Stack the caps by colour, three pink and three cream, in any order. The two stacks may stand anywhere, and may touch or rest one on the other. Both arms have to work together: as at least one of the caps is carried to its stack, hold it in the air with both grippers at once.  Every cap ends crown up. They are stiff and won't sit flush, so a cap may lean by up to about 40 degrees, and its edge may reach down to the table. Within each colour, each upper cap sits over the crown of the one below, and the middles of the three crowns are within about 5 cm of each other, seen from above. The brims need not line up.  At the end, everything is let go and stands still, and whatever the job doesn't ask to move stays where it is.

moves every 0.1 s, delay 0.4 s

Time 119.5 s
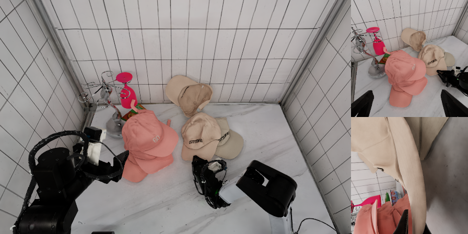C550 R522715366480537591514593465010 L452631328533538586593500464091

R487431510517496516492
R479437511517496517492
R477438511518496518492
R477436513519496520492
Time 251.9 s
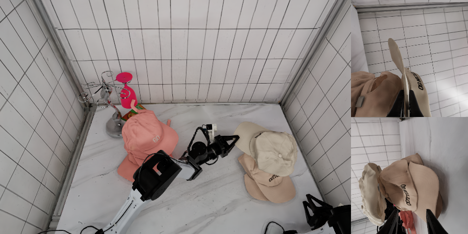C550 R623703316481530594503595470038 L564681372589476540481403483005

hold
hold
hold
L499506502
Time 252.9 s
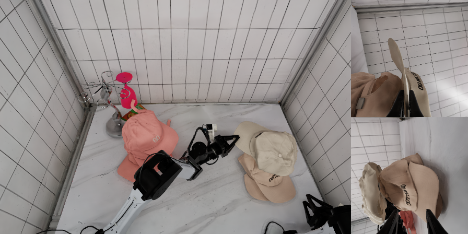C550 R623703316481530594503595470038 L564684373588476540481403483005

L498504500
L498504500
L499504500
L499505500
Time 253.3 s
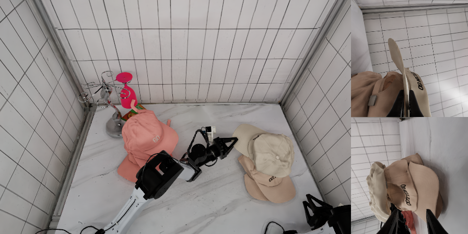C550 R623703316481530594503595470038 L564688373588477540482403484005

L499505500
L499502500
hold
hold
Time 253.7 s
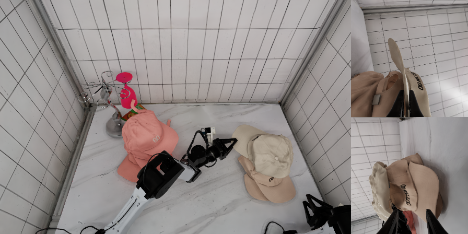C550 R623703316481530594503595470038 L564690374588476540481403483005

L499498499
hold
hold
hold
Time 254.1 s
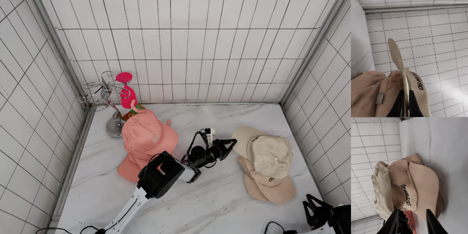C550 R623703316481530594503595470038 L564691374588476540481403483005

hold
hold
hold
hold
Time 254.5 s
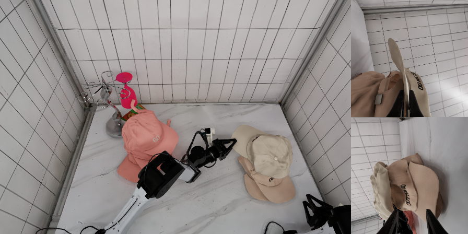C550 R623703316481530594503595470038 L564690373588475540481403483005

L500502499
L500503499
L500505499
L500506498
L500506498
L501507498
L501507498
L501507499
L501506499
L501506499
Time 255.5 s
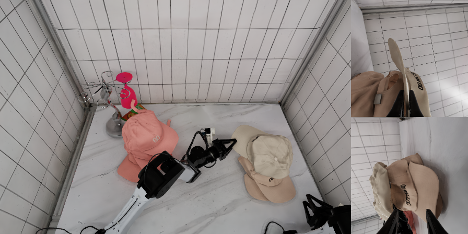C550 R623703316481530594503595470038 L563690373588474540480404482005

L501505499
L501504499
L500502499
hold
L500502500
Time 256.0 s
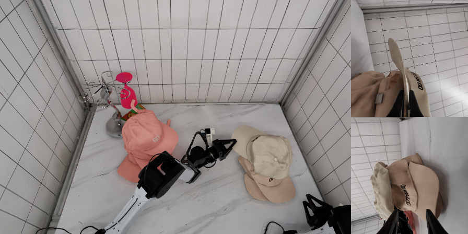C550 R623703316481530594503595470038 L563691373588475540480403483005

L500502500
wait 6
L500503499
L500504499
L500505500
L500505500
L500504500
L500504500
L500504500
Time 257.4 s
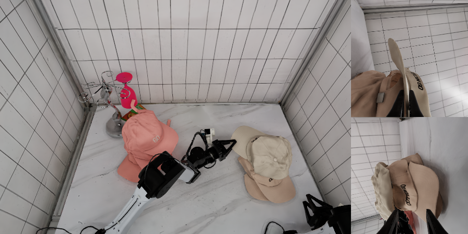C550 R623703316481530594503595470038 L563691373588475540480404482005

L501503500
L501503500
L500503501
L500503501
L500503501
L501502500
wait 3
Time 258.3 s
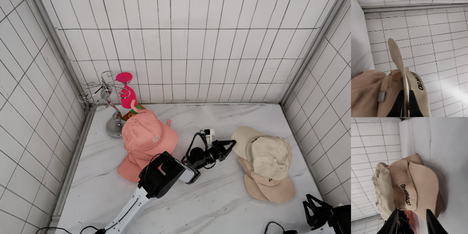C550 R623703316481530594503595470038 L563692373588475540480404482005

hold
hold
L500501501500500501509
L500501501
L501501500
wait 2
L500500501500500500514
hold
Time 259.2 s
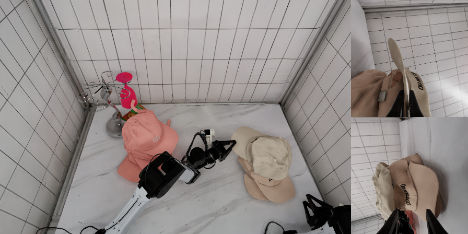C550 R623703316481530594503595470038 L563692373588475540480403483005

L500498500500500499496
L500496499500500499490
L499496499
L499495500
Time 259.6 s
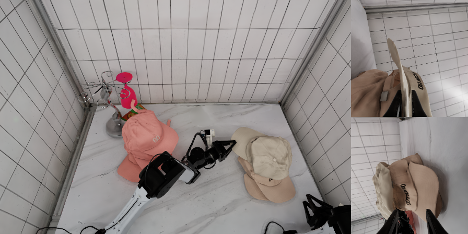C550 R623703316481530594503595470038 L563693373589477540482403483018

L499495500
L499496499
L499496499
L499496499
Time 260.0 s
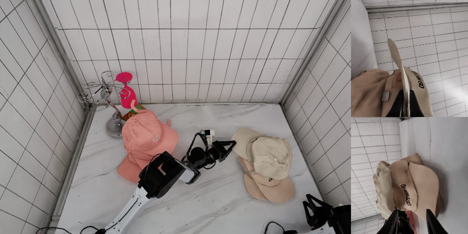C550 R623703316481530594503595470038 L563694373589477540482403483006

L499496500
L499496500
L499496500
L500497499
L500497499
L500497500
L499497501
L500498501
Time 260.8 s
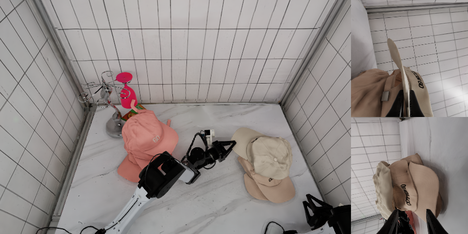C550 R623703316481530594503595470038 L563693373589477540482403483006

L500498500
L500498500
L500498500
L500498500
L500498500
L500498500
L500497500
L500497500
L500497501
L500497501
L500497500
L500497500
L500497500
L500497501
L500497500
L500497500
L500498500
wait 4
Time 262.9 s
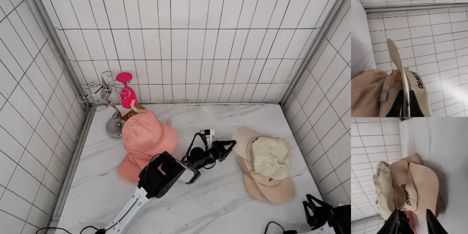C550 R623703316481530594503595470038 L563692373588476540481403483006

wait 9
L500501500500500500505
L500501500500500500505
hold
hold
hold
hold
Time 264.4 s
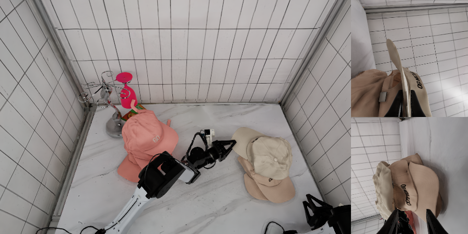C550 R623703316481530594503595470038 L563692373588476540481403483011

hold
hold
hold
hold
